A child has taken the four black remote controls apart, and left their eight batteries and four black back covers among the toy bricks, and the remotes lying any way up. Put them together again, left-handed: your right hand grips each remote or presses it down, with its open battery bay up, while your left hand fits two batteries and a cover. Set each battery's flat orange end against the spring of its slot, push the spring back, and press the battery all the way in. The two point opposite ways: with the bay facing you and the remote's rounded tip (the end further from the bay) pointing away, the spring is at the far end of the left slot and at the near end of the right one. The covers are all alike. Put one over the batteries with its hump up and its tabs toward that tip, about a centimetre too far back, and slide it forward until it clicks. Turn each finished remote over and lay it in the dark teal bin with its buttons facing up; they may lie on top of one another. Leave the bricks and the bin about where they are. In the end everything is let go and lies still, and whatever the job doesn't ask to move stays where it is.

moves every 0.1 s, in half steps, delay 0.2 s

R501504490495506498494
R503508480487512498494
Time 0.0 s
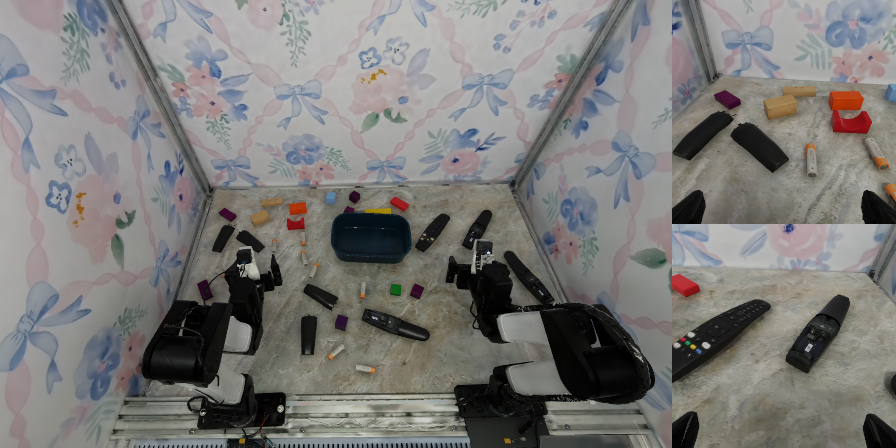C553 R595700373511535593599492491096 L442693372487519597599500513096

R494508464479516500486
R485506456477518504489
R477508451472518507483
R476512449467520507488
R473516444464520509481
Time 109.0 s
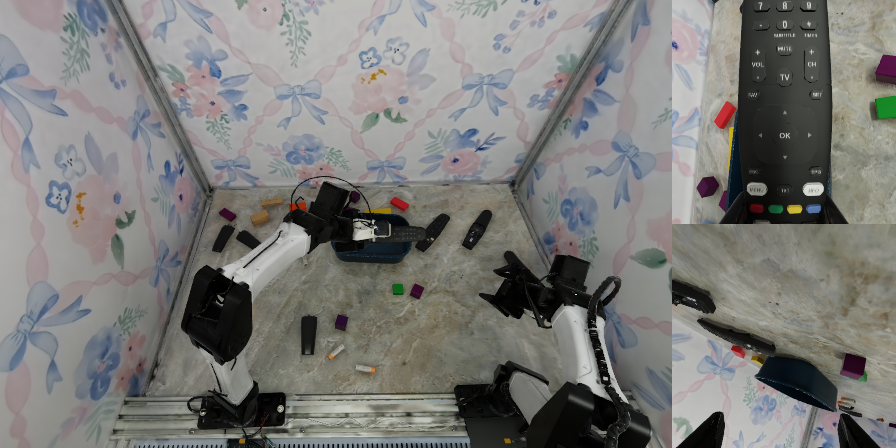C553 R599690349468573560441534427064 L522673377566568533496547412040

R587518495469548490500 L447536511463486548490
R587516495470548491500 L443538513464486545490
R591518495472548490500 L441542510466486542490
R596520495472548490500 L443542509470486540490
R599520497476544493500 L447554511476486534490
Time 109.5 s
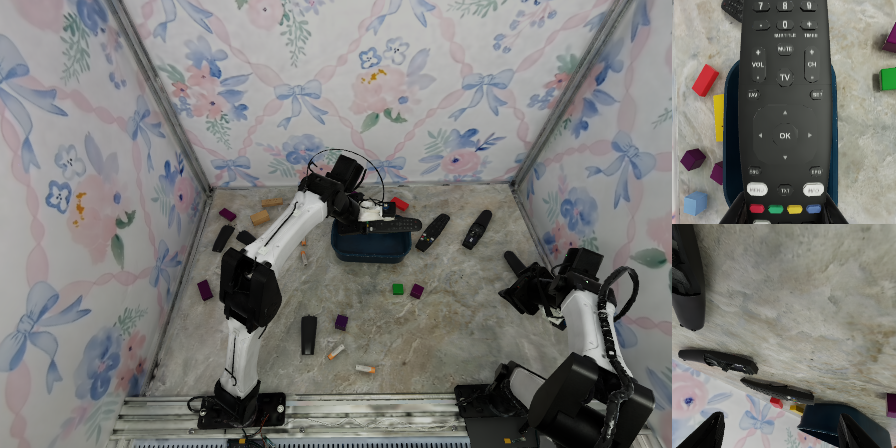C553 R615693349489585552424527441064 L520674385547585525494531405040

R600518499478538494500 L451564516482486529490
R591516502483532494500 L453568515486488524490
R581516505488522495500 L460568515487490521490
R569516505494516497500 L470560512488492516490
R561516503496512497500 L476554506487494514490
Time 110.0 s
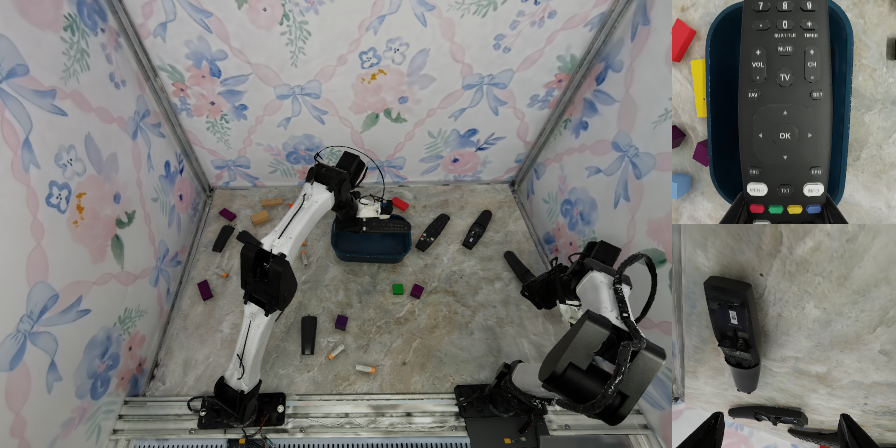C553 R633698350503591540412521457064 L516681390535592519495522403040

R550512504496508497500 L479548503489496513490
R538510506 L480544502489496513490
R531510506 L478540498491496512490
R524512503 L478538498491496512490
R522512502 L477536497491496512490
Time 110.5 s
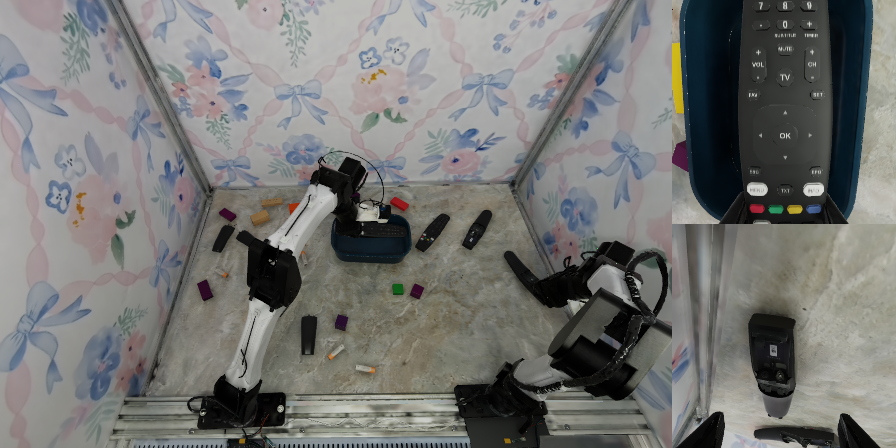C553 R642701351506592538409520464064 L515689392531594515496517402040

R519508501 L477536497491496512490
R515508503 L479538496490496510490
R512510505500498500500 L481538495489498509490
R510510506 L483536494488498507490
R506508503 L483534494489498509490
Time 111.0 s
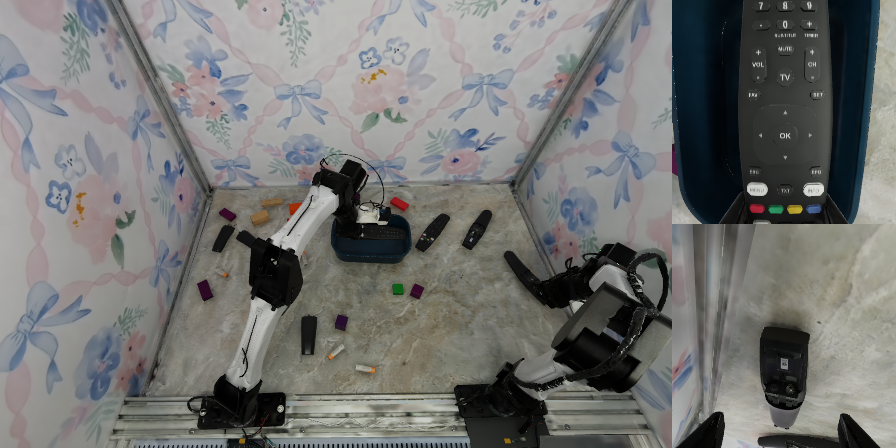C553 R645704352506592538409521464064 L515692392530594514495516401040

R505504502 L484530493490496508490
R504502500 L484522493490498506490
R503502498 L484516493492498507490
L484516493492498507490
R503502496 L484516493492498507490
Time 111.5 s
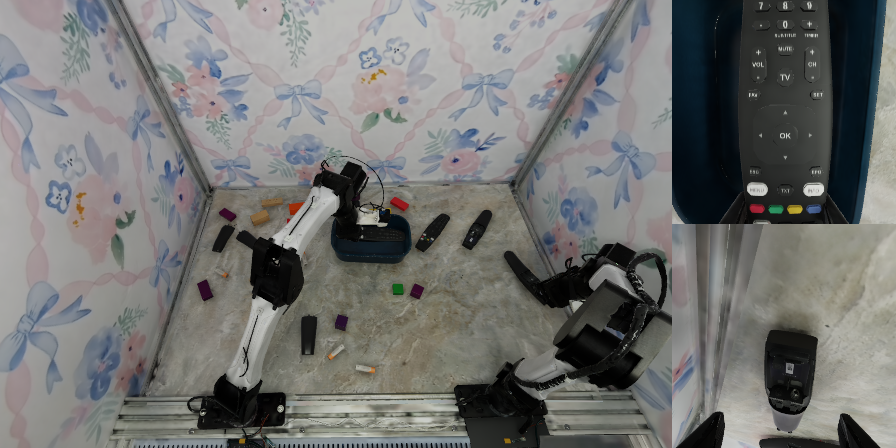C553 R646705352507592538409521464064 L515694392529595512495514401040

L484516493491498505490
L486512496494498506490
L491506496
L496498497
R496502497
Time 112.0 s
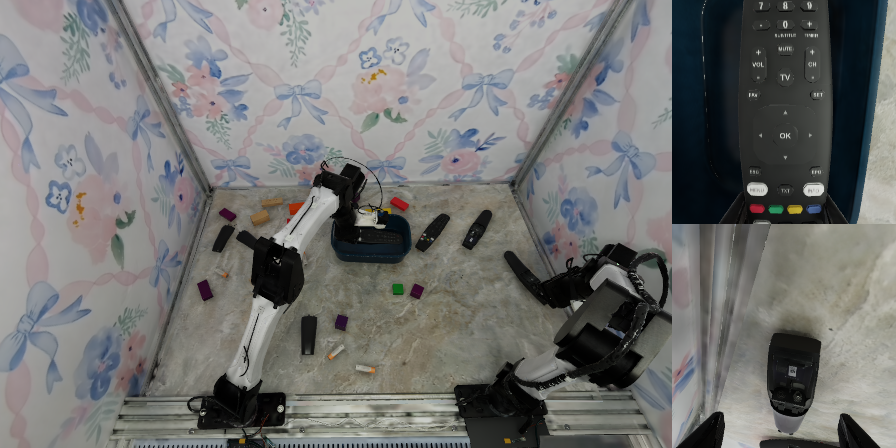C553 R647705352507592538410522463064 L513697392527596509496510401040

hold
L500496500
L501496502
L503496501
L503496501
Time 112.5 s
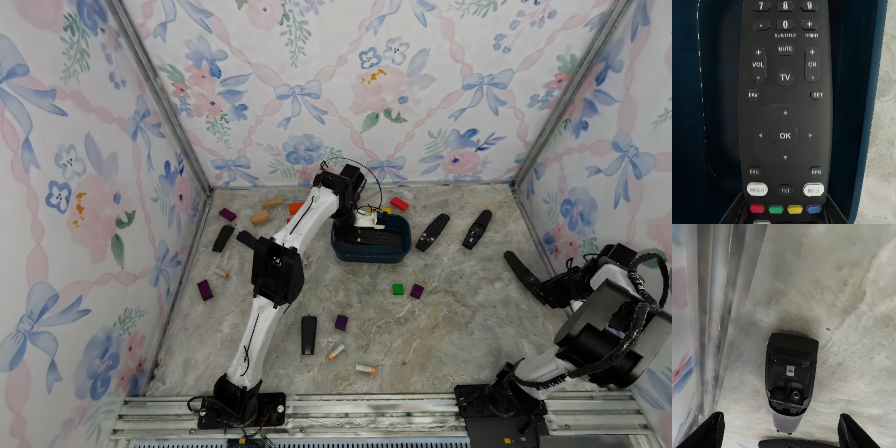C553 R646705352506593537410521463064 L513697391526596509496510401040

L503496501
L503496501
L502496499
L503518501
L504542500
L503540501
L504530503
L507512512510500492490
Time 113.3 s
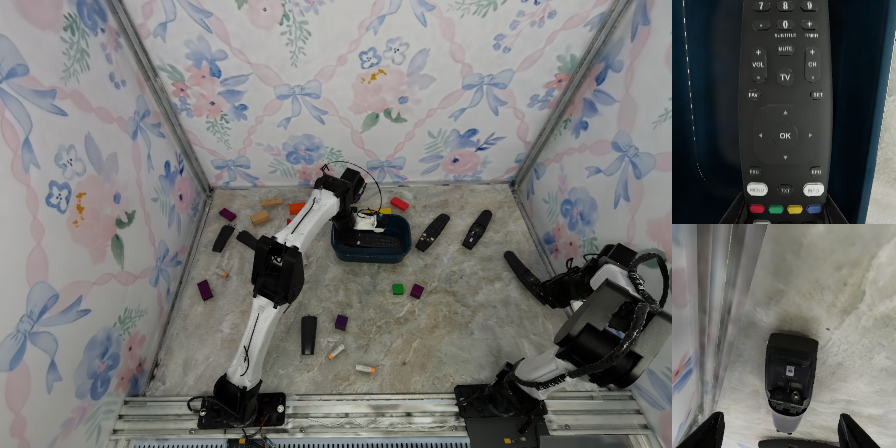C553 R646705352506593537410521463064 L512702391525597506496507400040

L506508510508500493490
L505504509508500493490
L508498510508500493490
L506502503506500494490
L505500502506500494490
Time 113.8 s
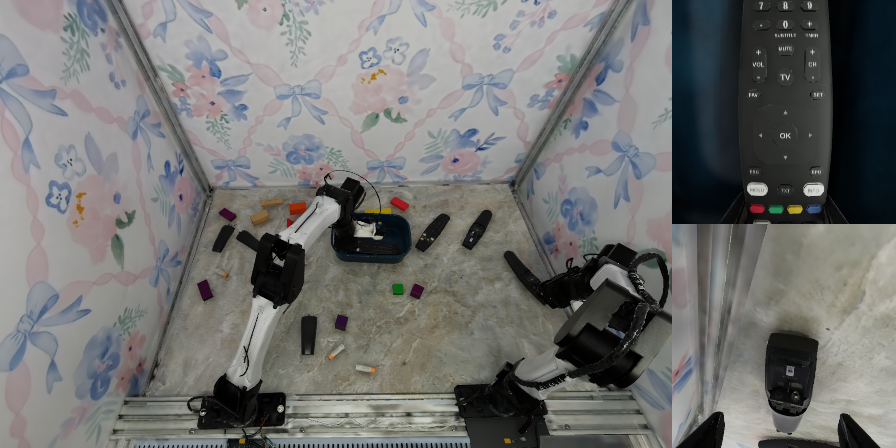C553 R646705352506593537410521463064 L513710391525597506496507400040

L504498500504500495490
L502500499
L502504499
L501508497
L501506497
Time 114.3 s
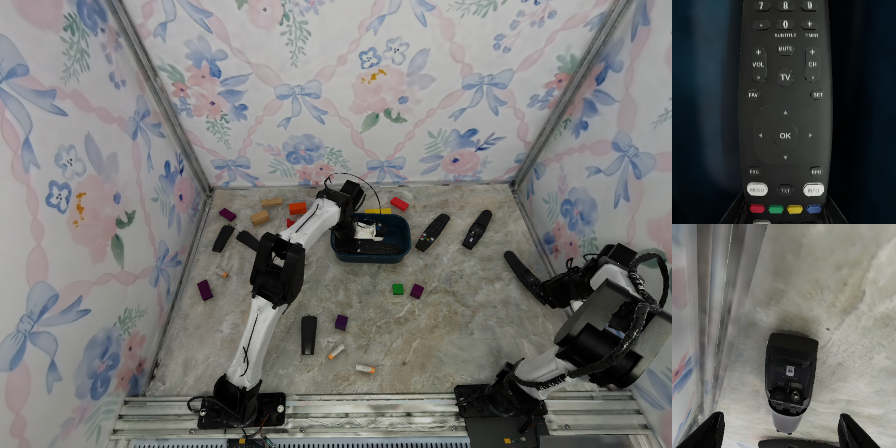C553 R646705352506593537410521463064 L513712392526596508496510401040

L498506497
L497504495
L497504495
L497504495
L497504495
L497504495
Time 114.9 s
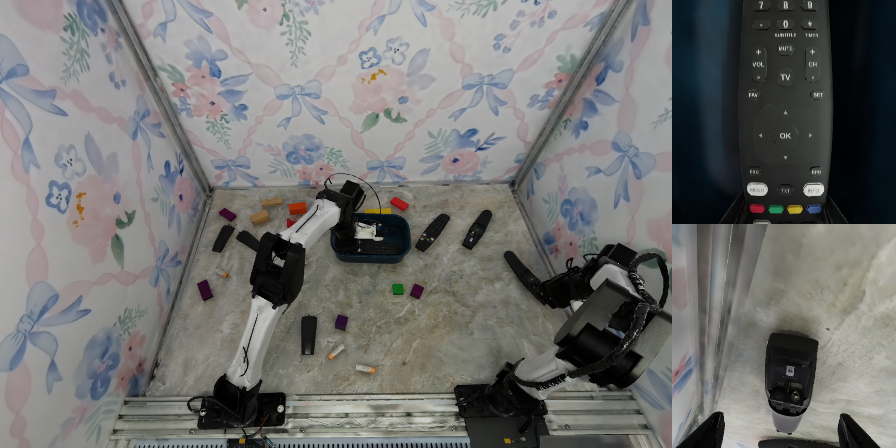C553 R646705352506593537410521463064 L514712392527596509496510401040

L497504495
L497504495
L497504495
L497504495
L497504495
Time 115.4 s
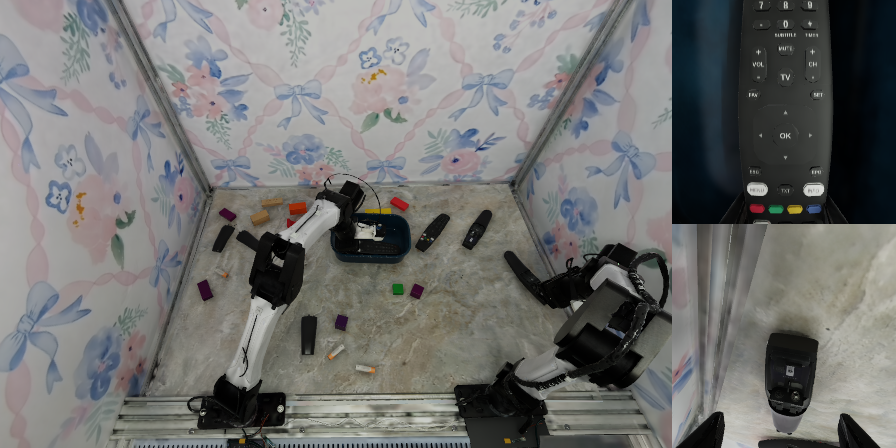C553 R646705352506593537410521463064 L514712392528596510496511401040

L497504495
L498504497
L498502497
L498502497
L498502497
L498502497
L498502497
L498502497
L496502497
L496502497
L498502497
R503516505
R502530508502500499500
R503538510
R503534510
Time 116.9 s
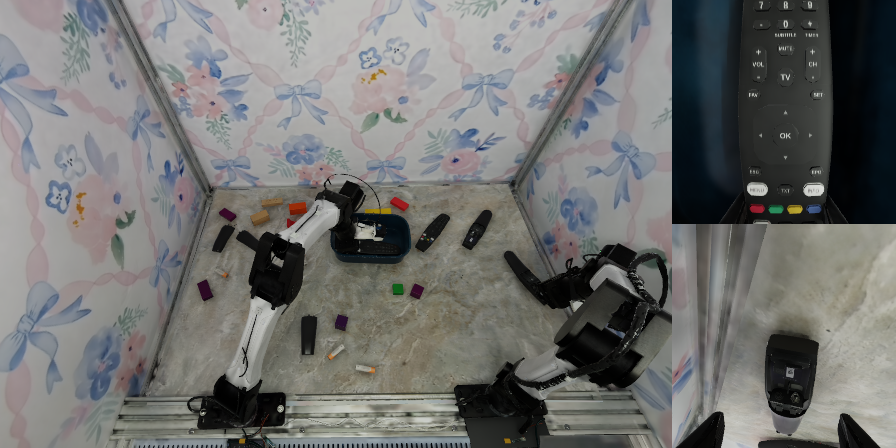C553 R646706352506593537410521463064 L514712392528596510496511401040

R507522512
R507516512
R503516510
R500516509502502499500
R498516508
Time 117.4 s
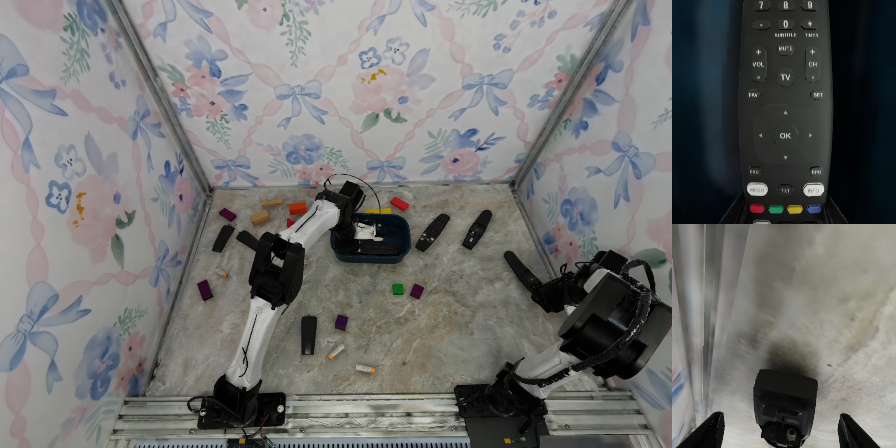C553 R647713352506593537409521463064 L514712392528596510496511401040

R498516508
R498510508
R499504507
R499500507
R498500505
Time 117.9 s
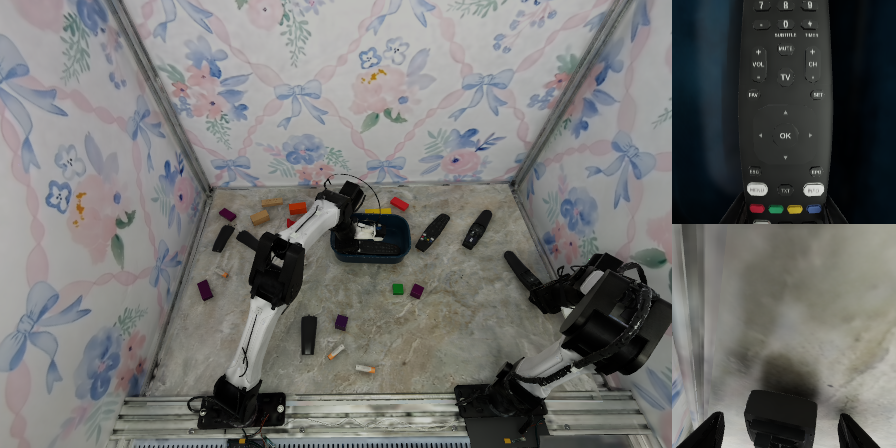C553 R647716353506592538409520464064 L514712392528596510496511401040

R498500505
R496500505
R497500504
hold
hold
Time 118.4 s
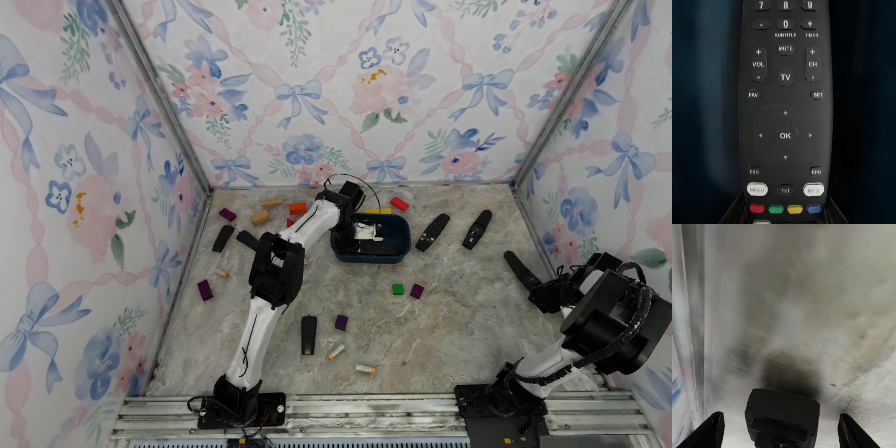C553 R646716353506592538409521464064 L514712392528596510496511401040

hold
R501498502500500500460 L500502500498500501514
R501498502500500500460 L500502500498500501508
R492486502501500502460 L495482498498500501507
R485472502501500502460 L493462504
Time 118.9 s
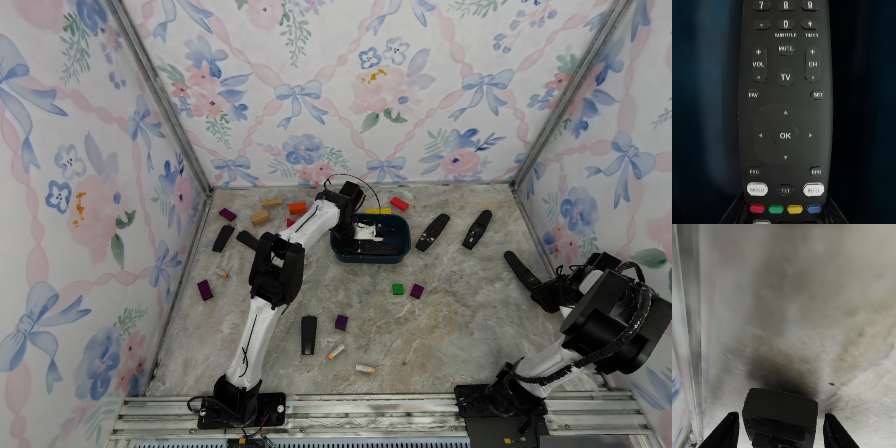C553 R646716353506592538409521464041 L513712391526596508496509401050

R467458507502486503460 L497440515505502497500
R452444513504470503460 L501422527510502494500
R447440516507458501490 L505412538516502491500
R444438519509448500490 L504418541515500490500
R441446517509444500490 L499434535514500492500
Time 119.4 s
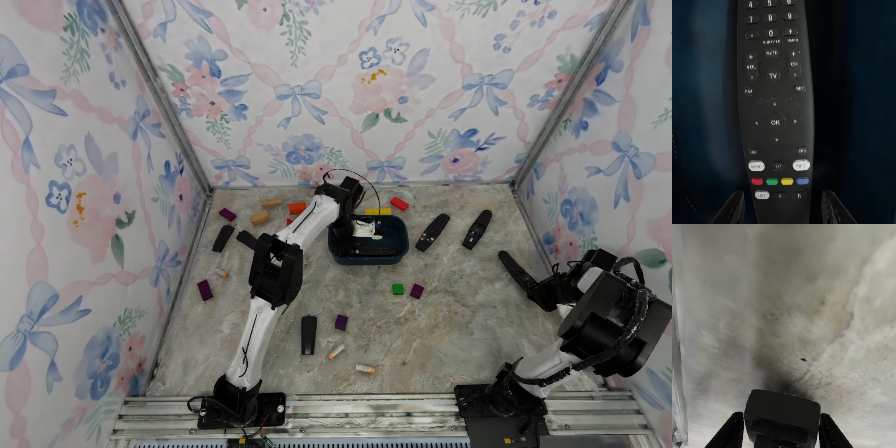C553 R641713354501593536411517458041 L512705390525597506496507400048

R438448516507440501490 L496450530515500494500
R440452515509442500490 L475456516516496505500
R442452514508444498490 L458442512522492511500
R455460509508456498490 L460432515524490510500
R454458512508454498490 L455418518535486506500
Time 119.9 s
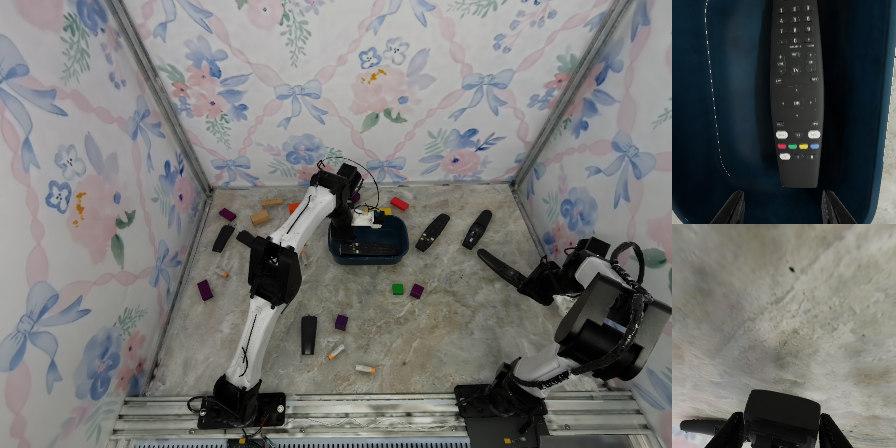C553 R631707357488593536429517432041 L509697391523597509498510401048

R451456511509450500490 L451426518542482506500
R443454516511444499490 L435442511544476510500
R437456514509442500490 L434442521552472508500
R440464511507444501490 L433446528557470507500
R443466509505446502490 L430448527558468509500
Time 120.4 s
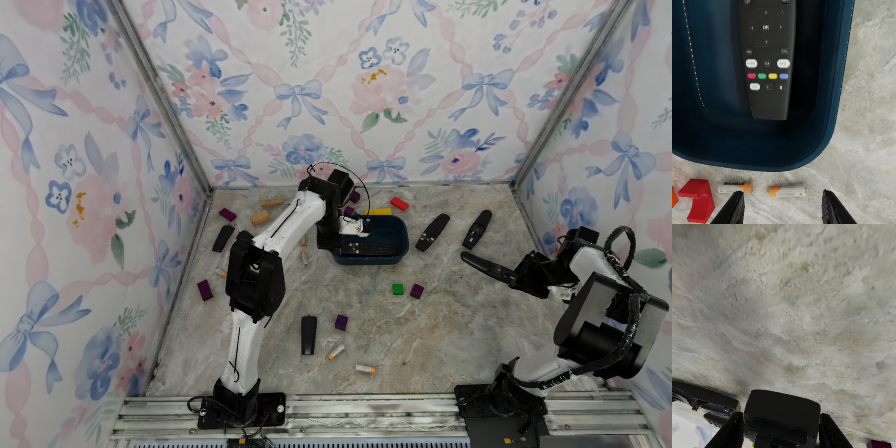C553 R621702360478592532455520413041 L495691382507598518504518402048

R455474505504458503490 L448448538553474505500
R455476505502458503490 L447450536555472504500
R452476504502456503490 L441454530555470504500
R457476505505460504490 L446456526549472502500
R456476506505458504490 L445450524552470503500
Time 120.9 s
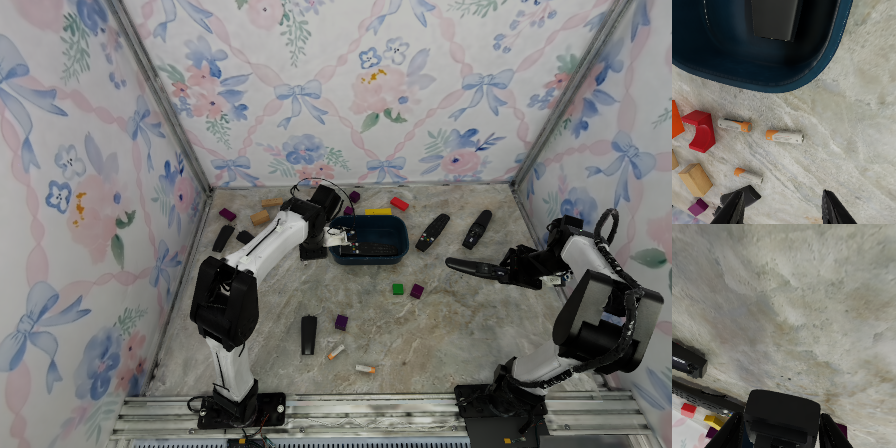C553 R613699361472592526478520405041 L482691376493594534513534407048

R452476504503458505490 L441450526555470504500
R457478505502462503490 L448456522549472502500
R456476506503462505490 L444456519548472501500
R455476505502460503490 L443458518552472499500
R457478505500462504490 L446462514547474499500
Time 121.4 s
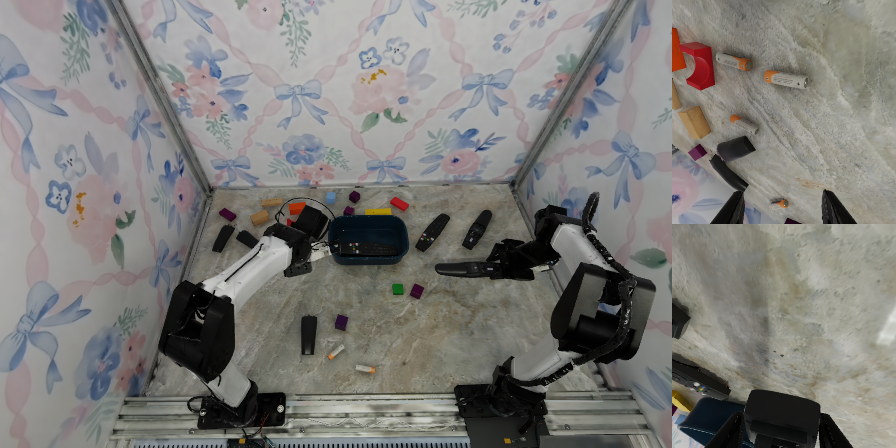C553 R605697364466592518504521402041 L468690370478586547522551417048

R455478509500458504490 L442466511544478496500
R455480509500454504490 L443468513542480493500
R464482506500462504490 L457470517536486491500
R483490510500460504490 L469470522531492490500
R503498514499456503490 L481470527528498489500
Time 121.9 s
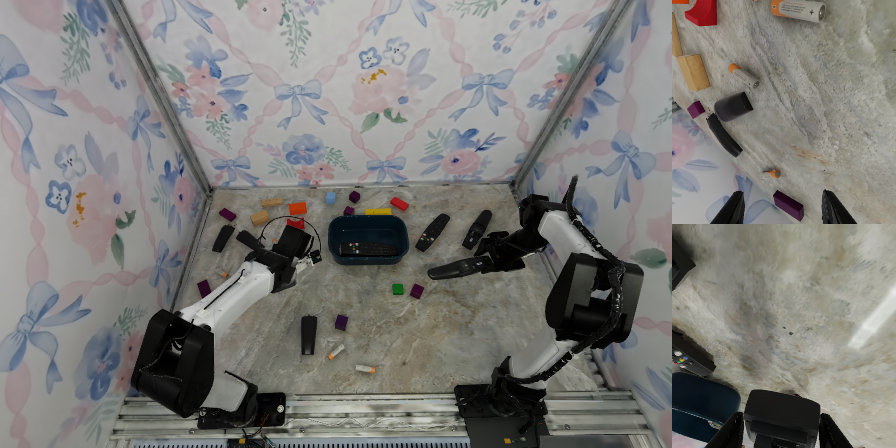C553 R598695367463592511526521406041 L456693362469580552529560425048

R527508519499448503490 L489470529525500491500
R544514514500442500490 L502468533523502492500
R560518505497440499490 L513464541525504491500
R573520500496440497490 L513466541522502490500
R555510492497454499490 L512466539522502490500
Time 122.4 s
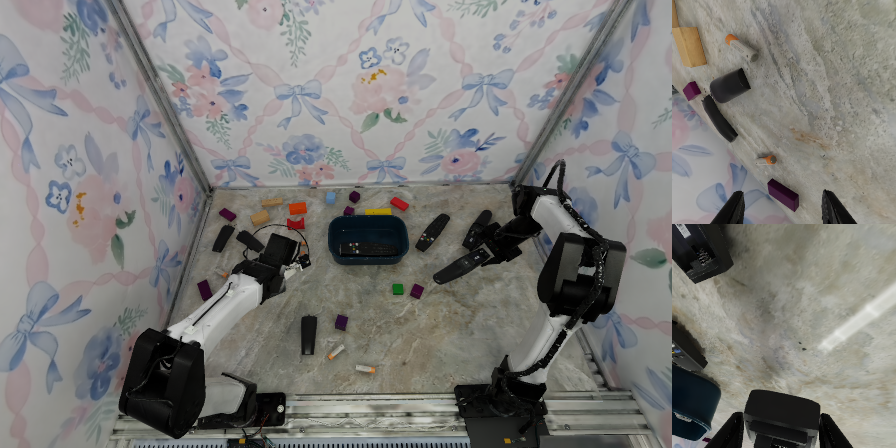C553 R602699374462593499554521419041 L450694360468578554532562428048

R553516489496460500490 L512464539522502490500
R553518489495466503490 L511466537521502493500
R558520497497470502490 L510470531518500495500
R553528496496478505490 L508478523513500495500
R541526491496484505490 L505484518510500497500
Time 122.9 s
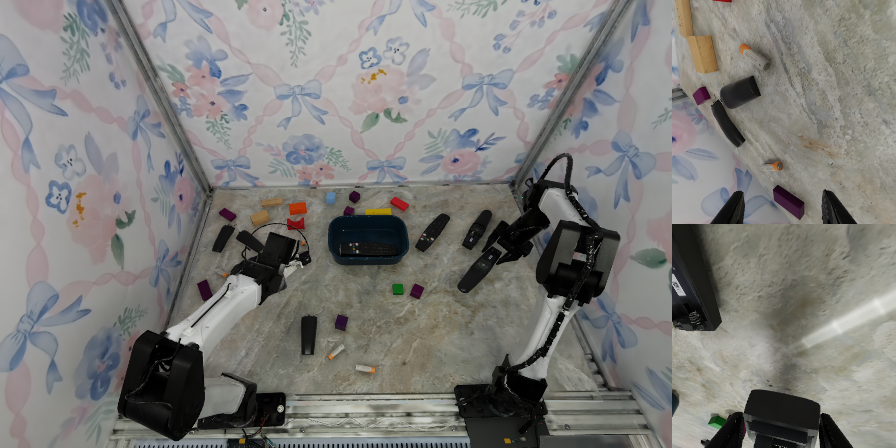C553 R613704377465593492571520432041 L451692362471576558533565431048

R522512490496490505490 L503490510
R512508489496492505490 L500494504
R507506492498496505490
R505510493498498505490
R505516493
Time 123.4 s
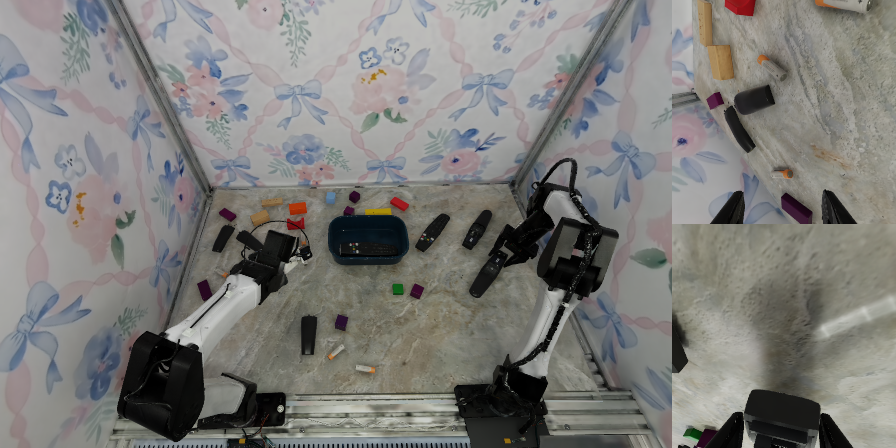C553 R620710378466593489576520438041 L452690365472574562534568435048

R504512491
R500514488496498505490
R498516485494498506490
R497516483494500506490
R497518483494500506490
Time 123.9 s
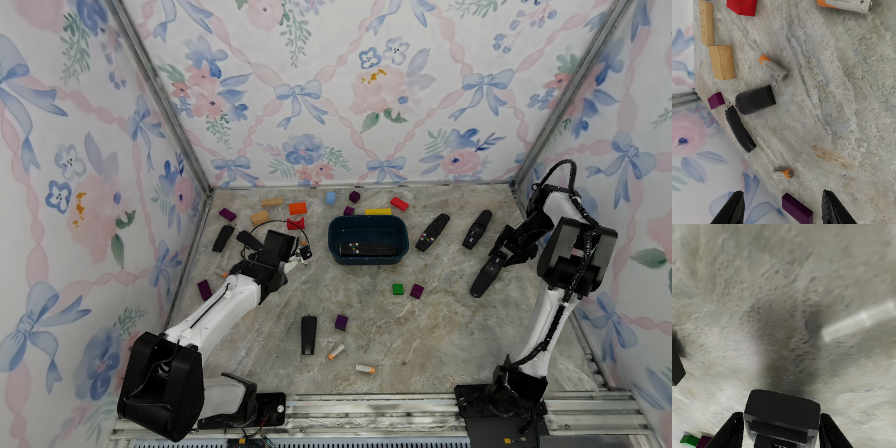C553 R621712379466594490576521438041 L452689365472573562534568435048

R498518488495500507490
R497518490495500507490
R497514490495500507490
R496506489495500507490
R496502489495500507490
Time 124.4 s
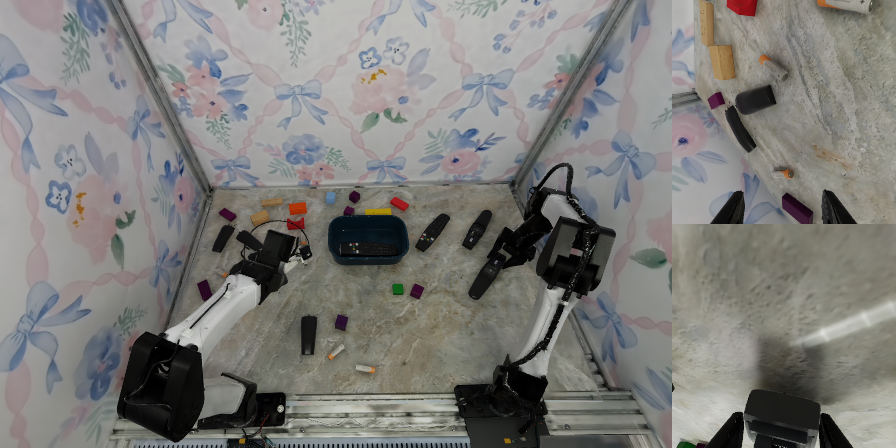C553 R621715379466594490576521438041 L452689365472573562534568435048

R496502489495500507490
R496502489495500507490
R496502489495500507490
R496502489495500507490
R497502490496500505490
R498500492
R498498497
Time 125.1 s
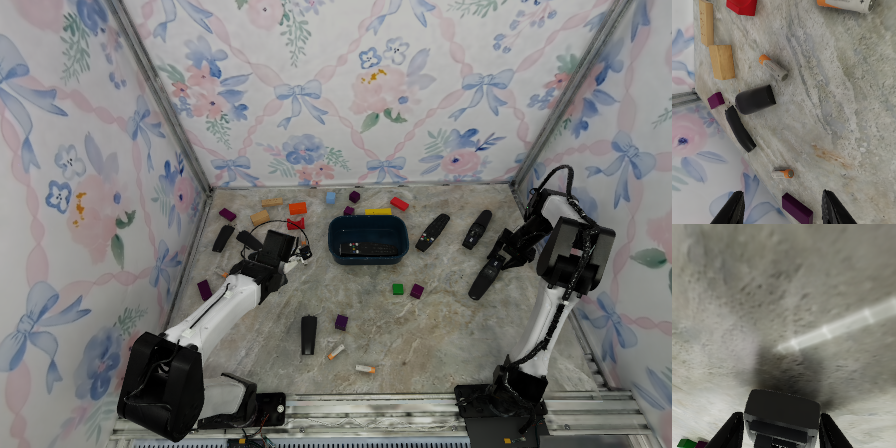C553 R621716378464593489575522437041 L452689365472574562534568435048

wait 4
R499498498500500500522 L515506482489498497500
R499498498500500500522 L531512465481496495500
R501490497500500500520 L550516447473492488494
R504480500 L563526433466488484494
R507474501501498497500 L560534428463486484500
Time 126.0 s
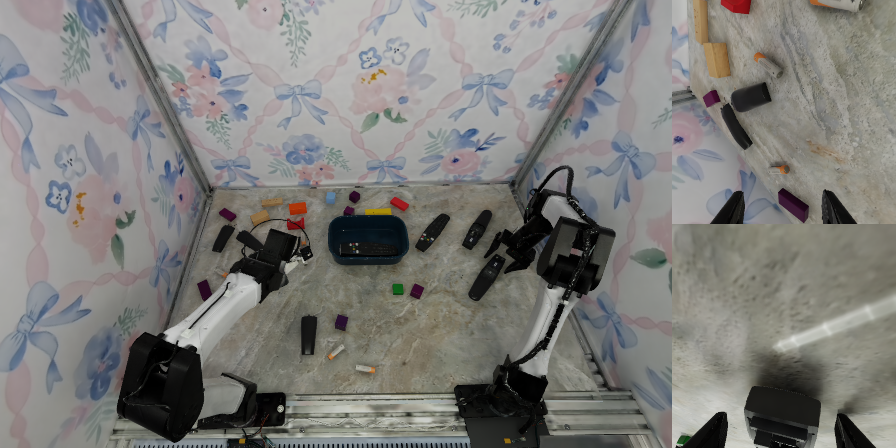C553 R620716378463592487575522437061 L454689363472576559535565433046

R508464502509500491500 L559538421462482485495
R511456503514500483500 L559538417459482484495
R512452500518502479500 L556534421460482486500
R512444505527504471500 L557532418460480486495
R511446508533506465500 L557532413458480487500
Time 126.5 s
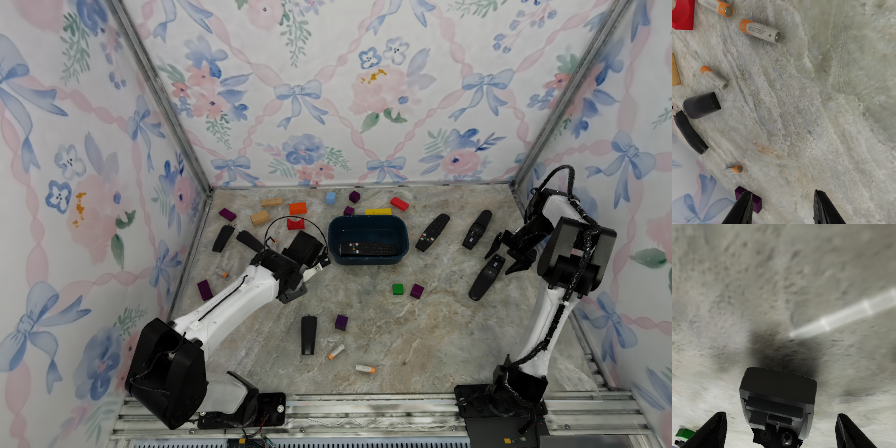C553 R620713375464592486576520438061 L468691351479588542545546424038

R509456511533504465500 L553530418461480487500
R504464516535504464500 L553528418459480488500
R503470517537506463500 L556528416459480488500
R503472514536508466500 L556526419460482490500
R504468519538508465500 L556526416460484490500
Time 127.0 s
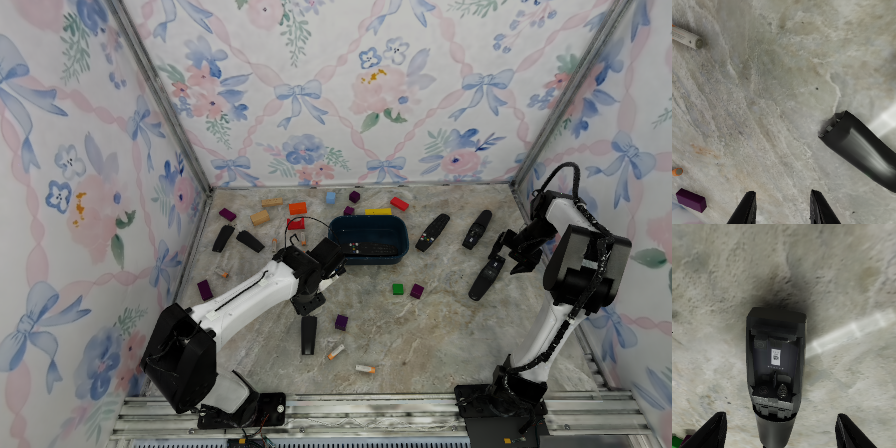C553 R618707371479598498578516439061 L480694340486596523555527421033

R506468524541508466500 L557526413460484490500
R504470520541508466500 L561524411457484489500
R508472523535508472500 L544520427467486493500
R506470524535510469500 L545522429470488496500
R505472522539510467500 L548526425474488498500
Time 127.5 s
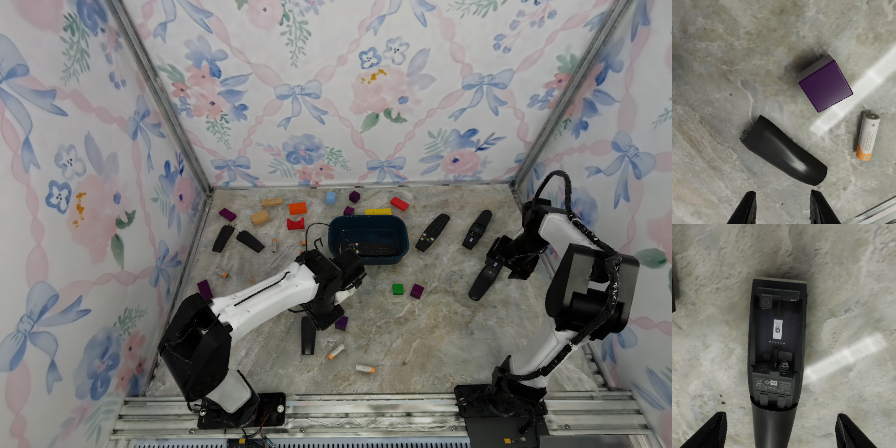C553 R615705367492599510579513440061 L491697329493600506561509421033

R503472517539510467500 L549528427478492501500
R502466515546510463500 L539534439483492503500
R504464519552512457500 L530538456489492504500
R498464513554514454500 L516540471494492506500
R499460514558514452500 L502544478496494509500
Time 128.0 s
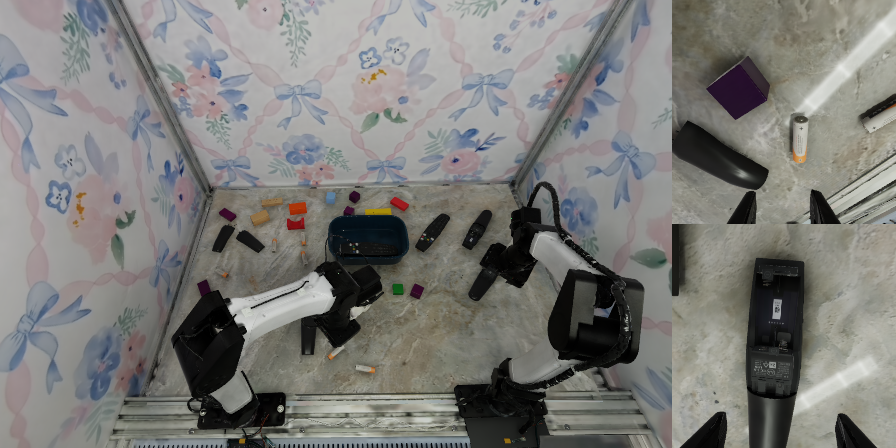C553 R611705362509597524581507441061 L501700318497600496563499423033

R502458520561516453500 L493536483497496511500
R504456519562518454500 L490528487494498510500
R501456518564520458500 L490524487494498510500
R497454515564520460500 L490522485494498510500
R495452507566520459500 L490520485494500510500
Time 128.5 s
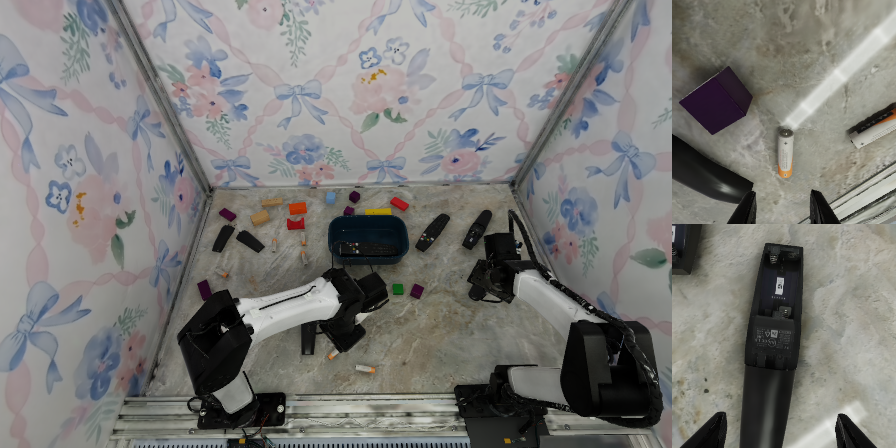C553 R606706356533584543582497443061 L502703317498600496565499424033

R495450503568522458500 L488520486494500510500
R494452497566524463500 L488518486496500509500
R495454496561526470500 L490512490497500506500
R496456497557526480500 L494504494
R501460502548524487500
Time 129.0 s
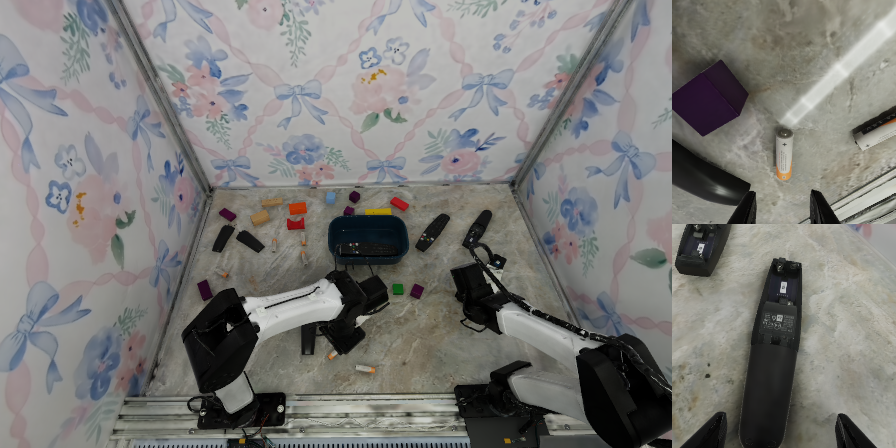C553 R601707352549564559582489443061 L502705316494600494565499424033

R506474506537518497500
R506482510531514503500
R502488512526510506500
R497490515523506508500
R494490517522504506500
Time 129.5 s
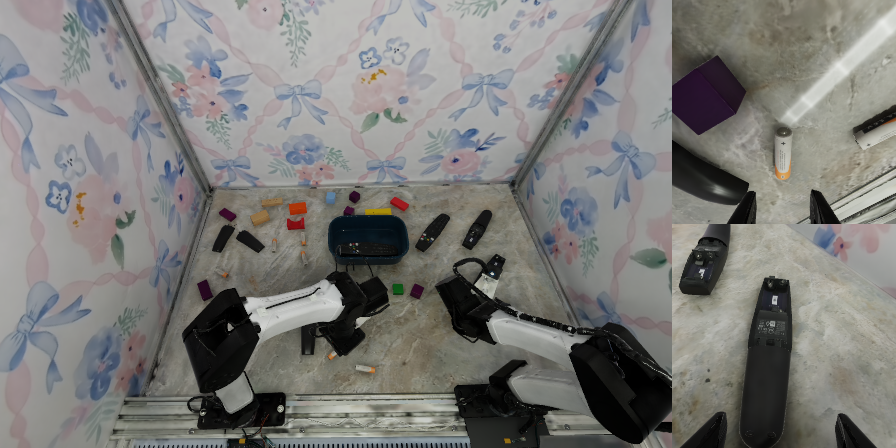C553 R600706350557552563578490438061 L501705316494600494565499424033

R494494517520504507500
R494496517517502509500
R493492516517502509500
R494488515518502508500
R494484515517504506500
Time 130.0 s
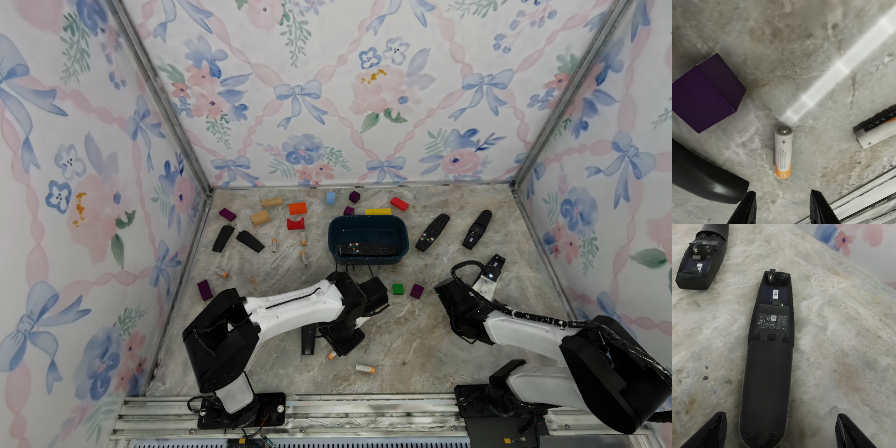C553 R600709350557553563578491437061 L501705316494600494565500424033

R496484514517504506500
R497484515517504506500
R497482515517504506500
R498484513516504505500
R500486509513504502500
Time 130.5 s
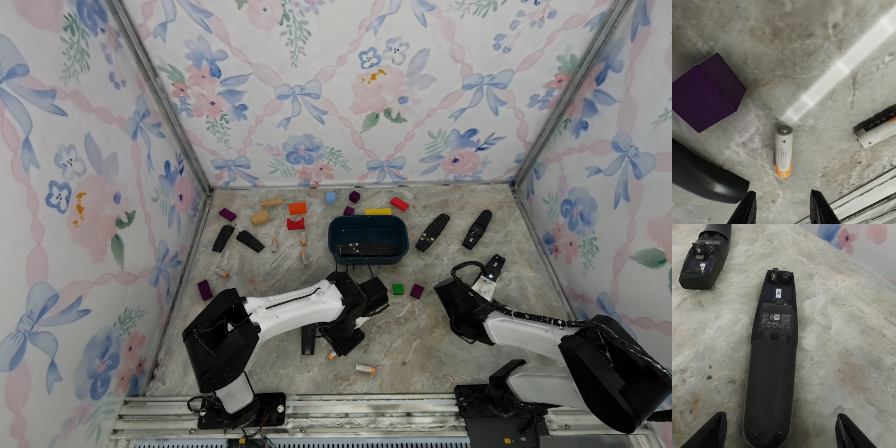C553 R599709351556552564578493438061 L501705316493600494565500424033

R503488505510504501500
R504492503506502499500
R503494501
hold
hold
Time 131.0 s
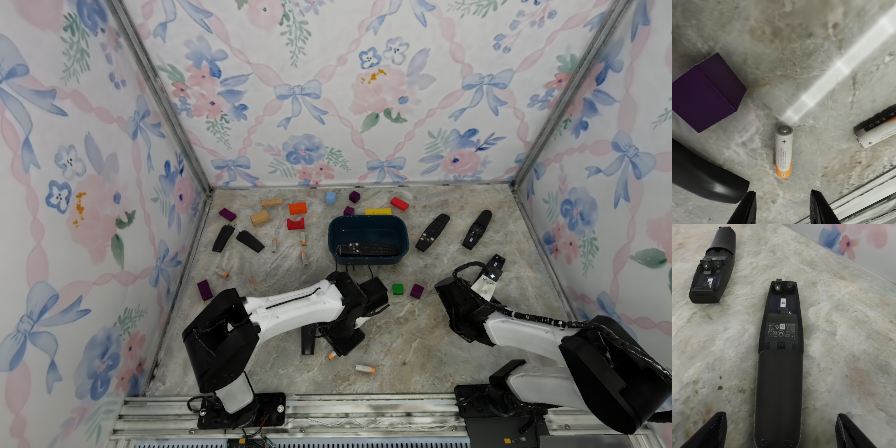C553 R599707352556549566577499436061 L501705316493600494565500424033

hold
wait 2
R500510504498500501500
R501518511499500503500
R503528514
R506536515
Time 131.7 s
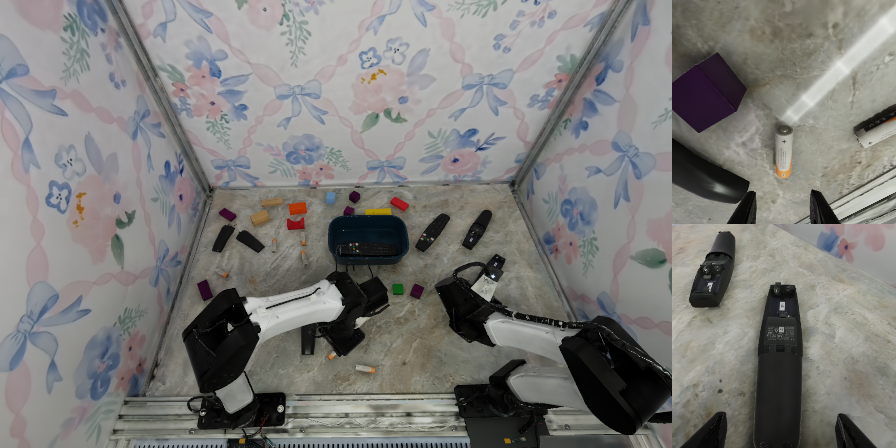C553 R599707352556549567577499436061 L501705316493600494565500424033

R502536515
R498530517
R495524519500496504500
R494516515500496504500
R495518512
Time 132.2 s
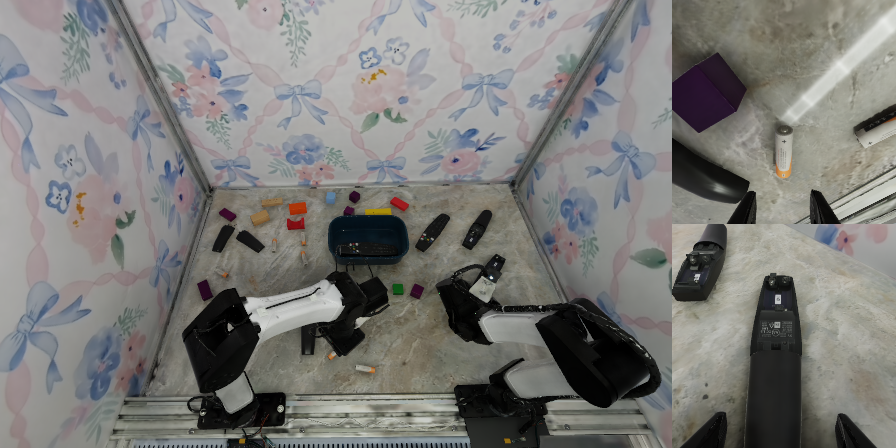C553 R601712354558548565575498434061 L501705316493600494565500424033

R499520510499498503500
R501526506
R501526506
R498516505
R497512506
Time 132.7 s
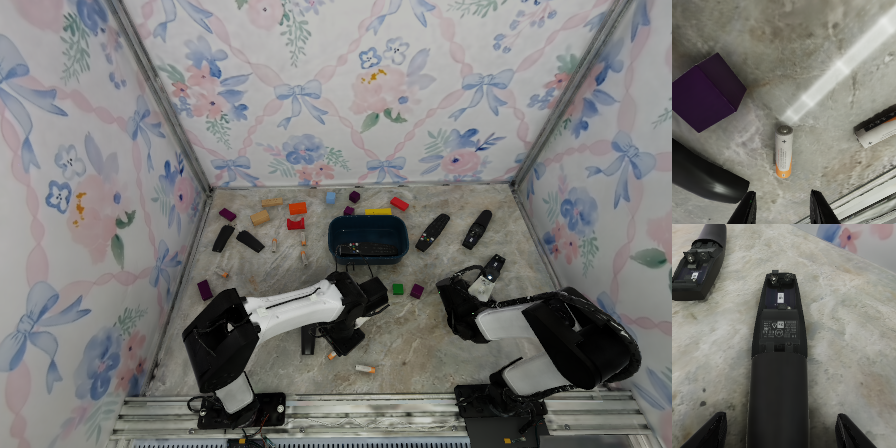C553 R602715355559548566575498434061 L501705316493600494565500424033

R496510505
R497512502495498503500
R496514500494498501500
R497514499494498501500
R496510500494498501500
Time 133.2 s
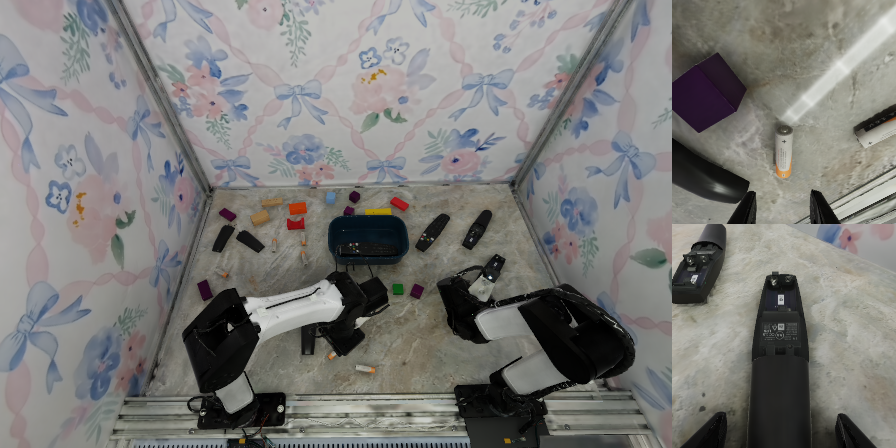C553 R602715356559547566575499434061 L501705316493600494565500424033

R497504502
hold
R497500504
R497498504
R499498503
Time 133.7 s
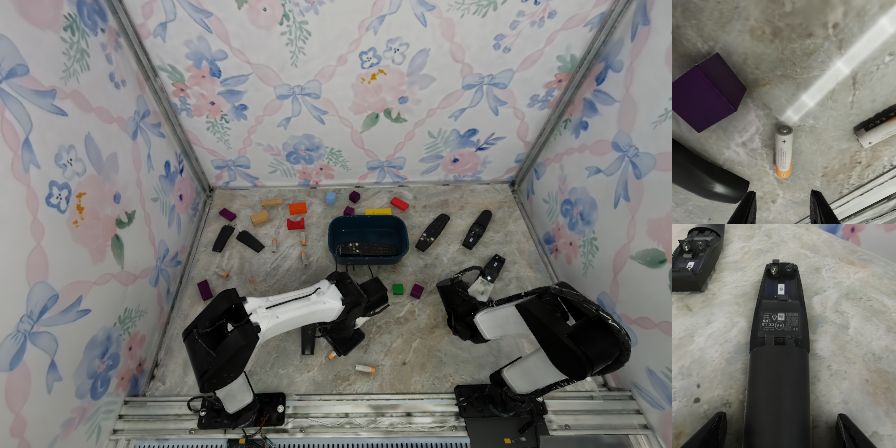C553 R602717356558549565576498435061 L501705316493600494565500424033

hold
hold
hold
R500500500501500502460 L490496508503494494500
R500500500501500502460 L481494515508488486500
R499492498500500500460 L466484526514478476500
